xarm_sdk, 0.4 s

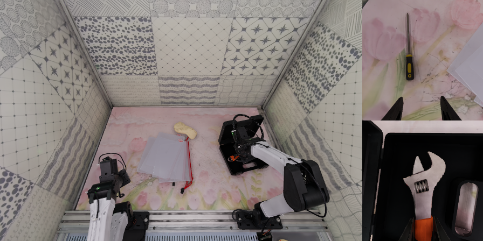R 310 -297 73, 33 -33 -88, -91 -37 -20, 24. L 164 353 100, 48 17 -86, 49 -87 10, 50. Camera -117 60 881, 64 -1 -77, 0 -100 0
right.set_servo_cartesian([309.5, -297.4, 72.8, -167.1, -25.1, -73.2])
right.set_gripper_position(213)
left.set_servo_cartesian([163.9, 352.6, 99.8, 173.4, -30.2, 32.8])
left.set_gripper_position(450)

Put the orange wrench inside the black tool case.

right.set_servo_cartesian([299.5, -321.0, 71.1, -174.7, -29.4, -72.7])
right.set_gripper_position(0)
left.set_servo_cartesian([148.4, 364.9, 85.1, 180.0, -29.7, 31.4])
left.set_gripper_position(457)
